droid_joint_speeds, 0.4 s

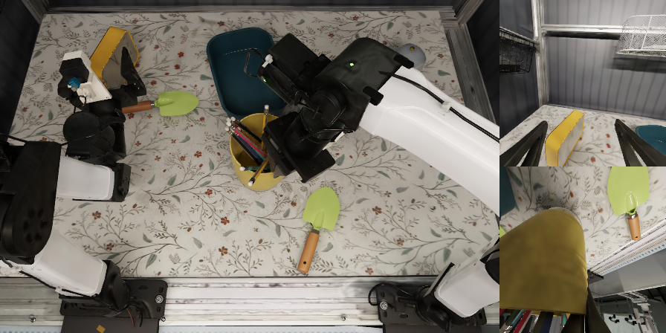R joints 47 103 99 -77 -18 104, 203 -3 192, -14 32 -94, -81 -58 -7, 4. L joints -1 100 24 87 -12 -2, 419 332 202, 97 19 18, 17 -98 8, 93. Camera 0 37 726, 37 1 -93, 2 -100 -1

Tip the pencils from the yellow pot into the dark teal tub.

[-0.07, 0.04, 0.17, -0.06, 0.16, -0.69, 1.00, 0.00, 0.00, 0.00, 0.00, 0.00, 0.00, 0.00]
